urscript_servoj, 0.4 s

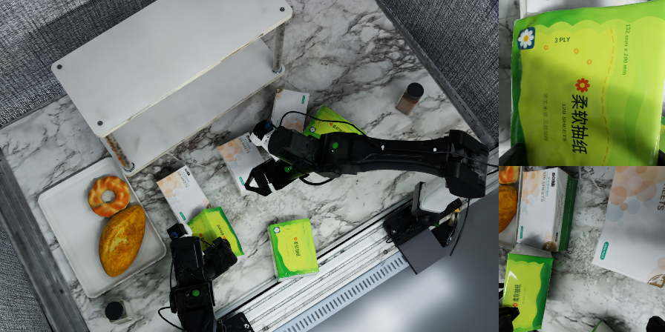R joints 47 89 65 -29 -9 47, 260 8 159, 30 53 -79, 14 -85 -51, 90. L joints -19 47 25 -39 16 -27, 180 197 83, 35 -40 -85, -1 -91 42, 84. Camera -46 227 1465, 25 -15 -96, -52 -85 0
servoj([0.8179, 1.5542, 1.1357, -0.5090, -0.1608, 0.8128]) # right
rq_move(0) # right
servoj([-0.3272, 0.8187, 0.4403, -0.6810, 0.2709, -0.4774]) # left
rq_move(16) # left

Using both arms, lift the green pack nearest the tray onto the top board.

servoj([0.8839, 1.7517, 1.3091, -0.5458, -0.3550, 0.9654]) # right
servoj([-0.2238, 0.8009, 0.3917, -0.6755, 0.4128, -0.3569]) # left
rq_move(19) # left
